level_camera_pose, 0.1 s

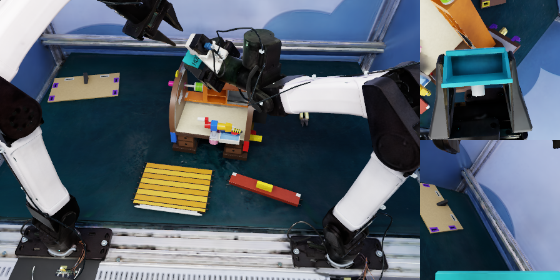R -33 413 646, -77 7 63, 47 -59 65, 56. L -77 337 610, 59 74 32, 48 -64 60, 31. Camera 686, 0 74 68, 100 0 0
R492603412423507563547441565056 L481584403559574532548436560031

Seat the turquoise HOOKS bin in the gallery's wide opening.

R491606413424509565548441565015 L481588404556578529549441564031
